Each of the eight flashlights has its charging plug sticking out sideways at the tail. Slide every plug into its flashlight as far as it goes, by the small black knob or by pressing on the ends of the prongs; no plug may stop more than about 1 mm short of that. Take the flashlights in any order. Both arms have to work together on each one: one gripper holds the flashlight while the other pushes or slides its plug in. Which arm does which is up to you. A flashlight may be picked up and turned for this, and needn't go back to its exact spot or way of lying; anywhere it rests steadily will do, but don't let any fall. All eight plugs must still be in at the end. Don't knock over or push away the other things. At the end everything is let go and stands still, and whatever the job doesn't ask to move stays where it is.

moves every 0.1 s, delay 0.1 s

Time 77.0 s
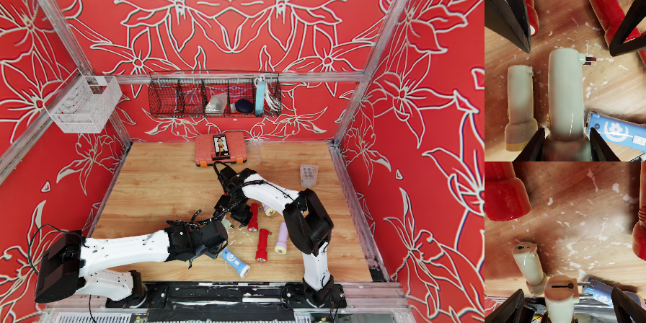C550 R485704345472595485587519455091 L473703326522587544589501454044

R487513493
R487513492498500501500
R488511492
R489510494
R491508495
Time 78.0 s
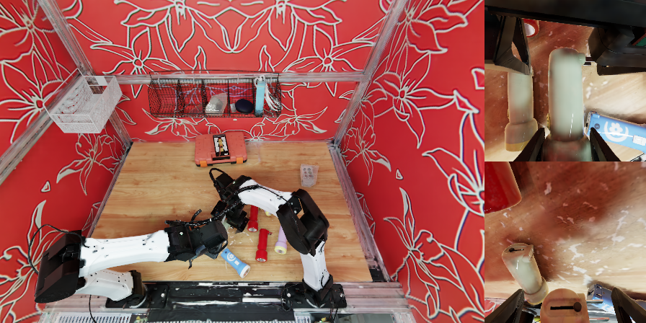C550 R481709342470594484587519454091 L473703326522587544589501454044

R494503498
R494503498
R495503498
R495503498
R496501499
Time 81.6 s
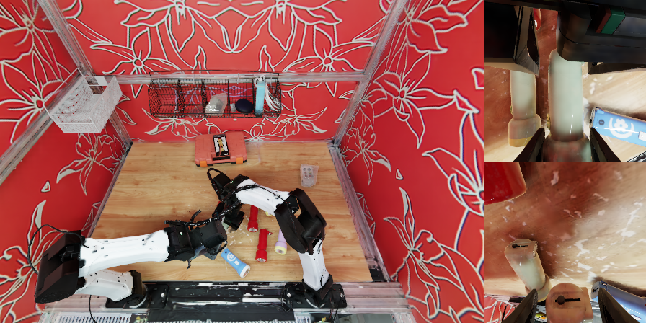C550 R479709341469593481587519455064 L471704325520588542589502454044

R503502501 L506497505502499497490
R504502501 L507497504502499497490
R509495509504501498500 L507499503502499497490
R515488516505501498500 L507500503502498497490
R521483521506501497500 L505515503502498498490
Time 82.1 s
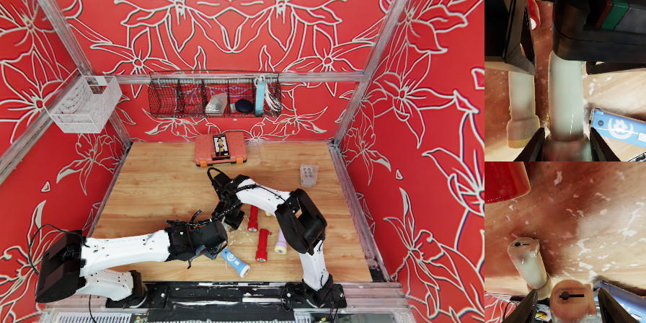C550 R479708342468593483587521455064 L472704326520588543589502454044

R523479522507500497500 L504530501501497499490
R518482516506499497500 L501533500501497499490
R519488507504497498500 L502534501502497499490
R520494500502495498500 L505530504503498496490
R524498496501494497528 L507520505503498496490
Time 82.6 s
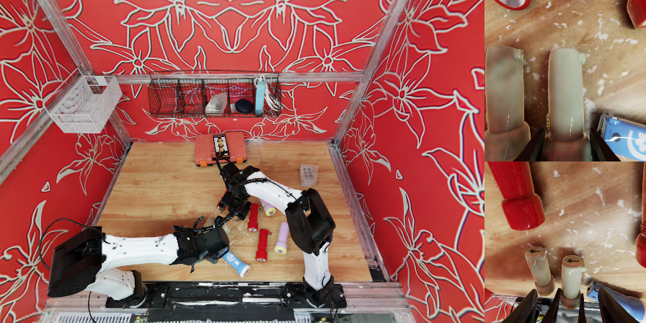C550 R486701350468594490586525456064 L472715325519589542589503455044

R527502493500494497528 L504514502502499497490
R527504491499494496514 L498513498
R527504492499493497500 L495513496
R526503492499493497500 L493513494497499503514
R526503492499493497500 L493513494496499503514
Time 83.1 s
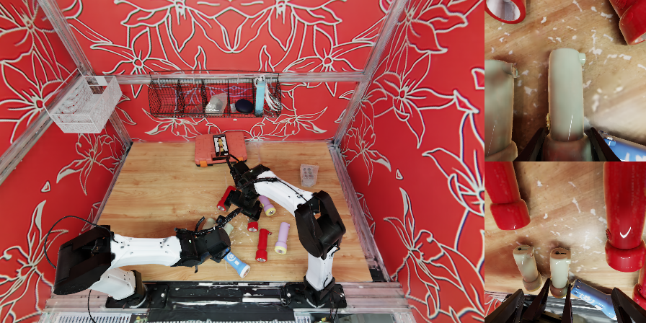C550 R494700349469595490589525461091 L475717328523585547590500456045

R526502491499493497500 L493501494496499503511
R526502491499493497500 L495483495
R525503490499493497500 L499463498
R523503491499493497500 L503447501
R519504491499494498500 L505448502
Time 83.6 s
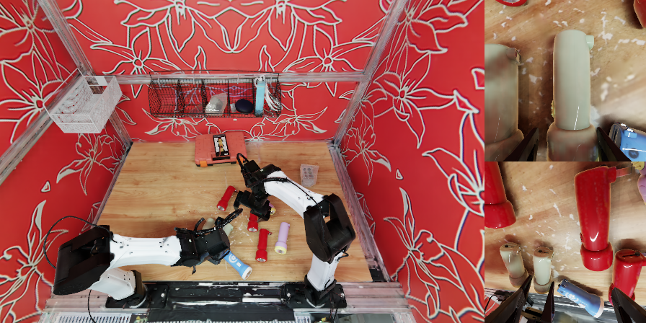C550 R503699348470595489591525467091 L473716326519588543590502456056

R520504491499494498500 L512462497501498498500
R523504491498494497500 L518477493500495500500
R522503492498494497500 L530486490499493499500
R520503492498494497500 L537491493500490497500
R519504490498494497500 L539492495501488496500
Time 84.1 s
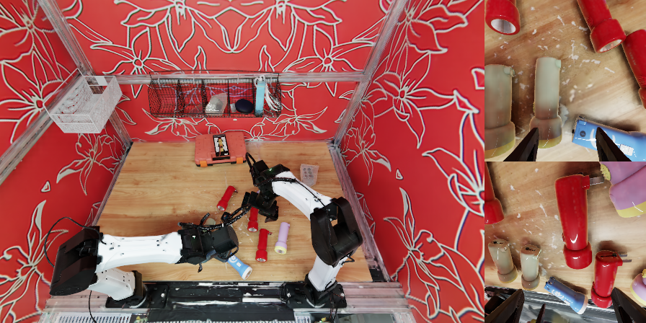C550 R510699347471595489593525473091 L482705323522588543590498457056

R515504490498496497500 L528491498502489496500
R515503491498496498500 L530490498502488495500
R515503492498496498500 L532489498502488495500
R517504492497496498500 L540490496503488495500
R514504491497496497500 L531491497503490496500
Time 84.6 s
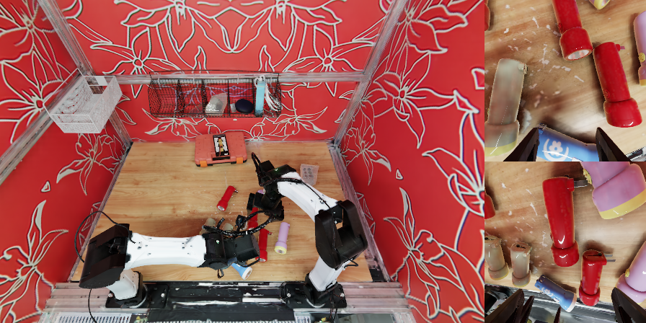C550 R515698346472595489594525477091 L497706320521587544594494467056

R513504491497496497500 L525491498503490497500
R511504491497496497500 L520491500502490497500
R512504491497497498500 L521490501502491497500
R511504492497498498500 L518492500502492498500
R510504492497498498500 L513492500503493499500
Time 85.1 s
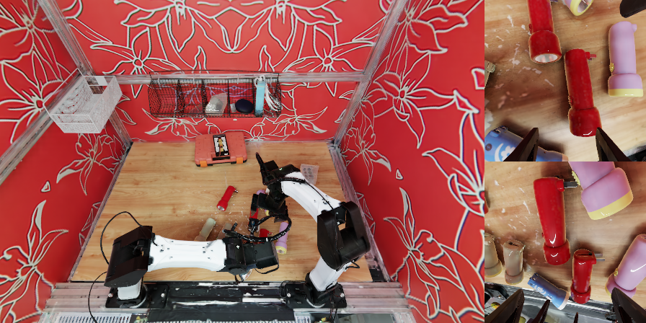C550 R518698345473596488595525480091 L508706317522586546596489475056

R508503492497498498500 L510492501503494499500
R507504492497498498500 L507492502503495500500
R507504492497499498500 L507492502503496500500
R507504492497499497500 L508492502503496500500
R507504493497499497500 L508492501503497500500
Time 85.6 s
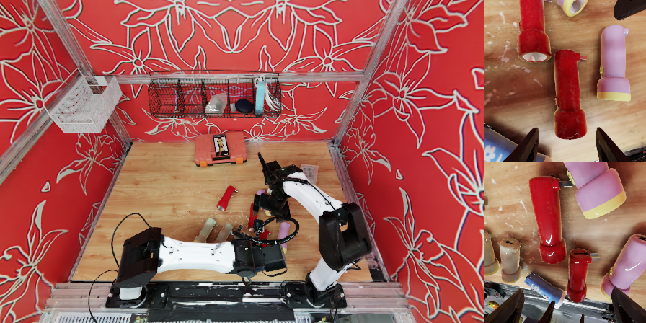C550 R520698345473596488595525482091 L513706317521586547597488480056

R507504493497499498500 L507492501503497500500
R506504493497499498500 L504492502503497500500
R506504493497499498500 L502492503503497500500
R504504493496499498500 L500492503502498501500
R504504493496500498500 L500492504503498501500
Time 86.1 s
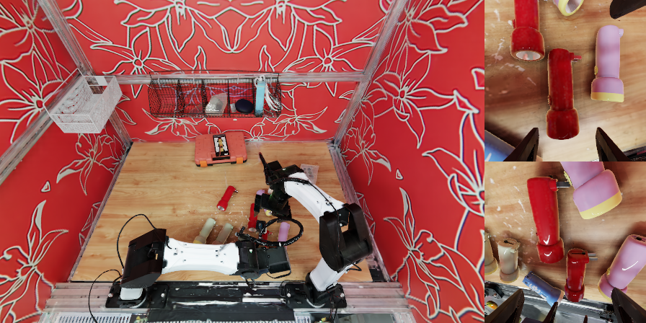C550 R520698345473596488595525483091 L515706316520586547597487481056

R504504494497500498500 L500492504
R503504495497500498500 L500492504
R502502497 L500493503
L500496502
hold
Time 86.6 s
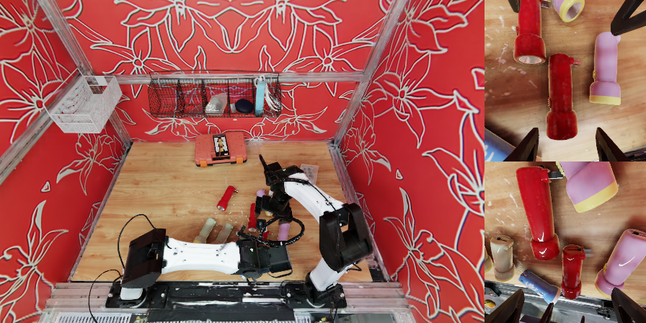C550 R522699343475596485596522482091 L515704317520585549598488483056

hold
R499501502
R499501502
R499501502
R499501502
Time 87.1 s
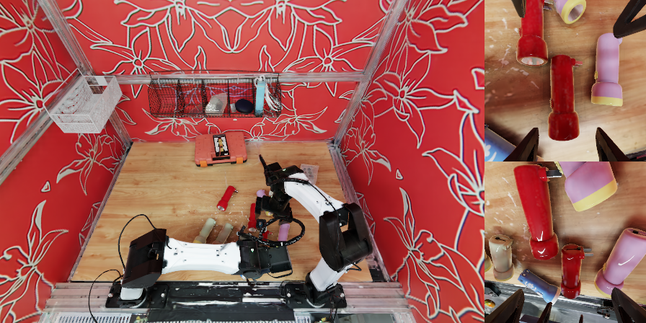C550 R522699343475596485596522482091 L515704317518584550598489483056

hold
R499499502
R499499502
R499499502
R499499502
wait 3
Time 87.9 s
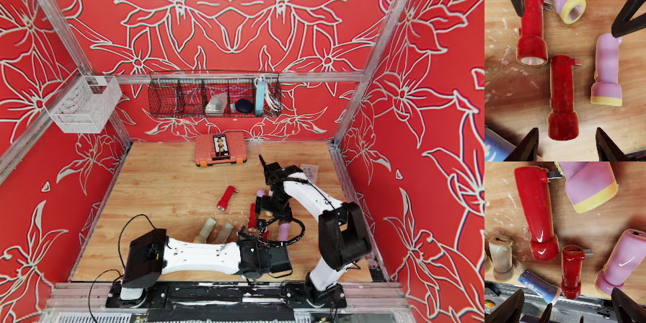C550 R521699343475596485596522482091 L515704317519584550598489483056

hold
L502510498499498499500
L503520496499496499500
L502534497499496500500
L500544498
L497538500
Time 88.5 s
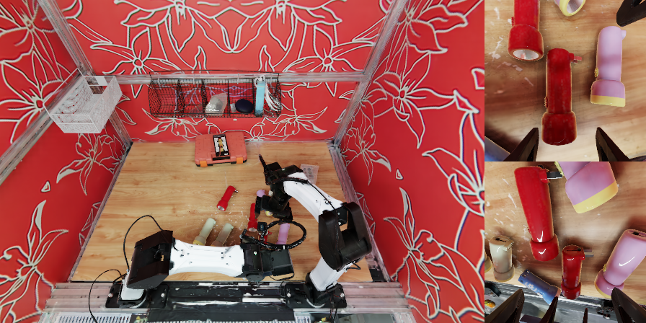C550 R521699343475596485596522482091 L517709316518585550598488485056

L496529501
L498519501
L498512501
L496510501
L494509500
